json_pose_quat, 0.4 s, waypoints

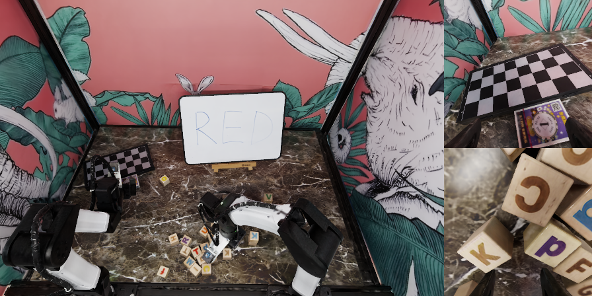R 174 -81 31, -1 -2 -100, 61 80 -2, 45. L 380 351 85, 87 31 -40, 23 -95 -23, 93. Camera -120 -50 893, 64 -1 -77, 1 -100 2
{"right": {"position": [0.174, -0.081, 0.031], "rotation": [0.001, -0.319, -0.948, 0.011], "gripper": 0.045}, "left": {"position": [0.380, 0.351, 0.085], "rotation": [0.161, -0.835, -0.035, -0.525], "gripper": 0.093}}

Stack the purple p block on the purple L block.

{"right": {"position": [0.161, -0.044, 0.028], "rotation": [-0.001, -0.522, -0.853, 0.010], "gripper": 0.046}}
